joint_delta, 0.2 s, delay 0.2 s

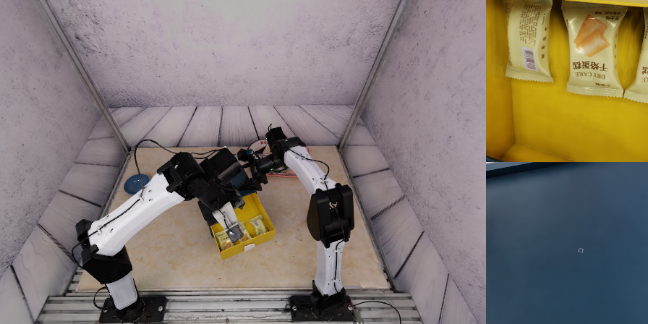R joints 17 115 106 -64 -58 -72, 375 -44 235, -9 85 -51, 99 12 4, 86. L joints -57 104 124 -90 4 97, 200 -16 297, 13 -32 -94, -42 84 -34, 61. Camera -126 -58 892, 66 0 -75, 0 -100 -1

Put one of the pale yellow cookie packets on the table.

R499521491485535509500 L472585489501496449495
